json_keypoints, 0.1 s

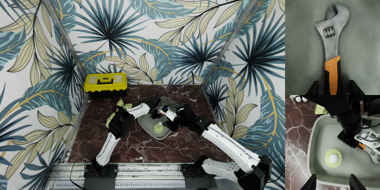R 247 -101 204, 39 50 -77, 78 -62 0, 49. L 392 -88 22, 18 -47 -86, -98 -19 -10, 42. Camera -88 63 897, 62 -2 -79, -1 -100 2
{"right": {"points": [199.3, -160.3, 296.9, 219.6, -79.3, 204.2, 273.5, -122.2, 204.0]}, "left": {"points": [370.4, -31.3, 126.0, 361.6, -93.7, 19.4, 421.9, -82.2, 25.5]}}

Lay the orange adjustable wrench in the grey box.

{"right": {"points": [199.5, -160.0, 297.2, 219.6, -78.8, 204.4, 274.0, -122.1, 204.4]}, "left": {"points": [366.8, -23.9, 144.9, 356.4, -85.0, 37.3, 418.1, -72.9, 43.0]}}
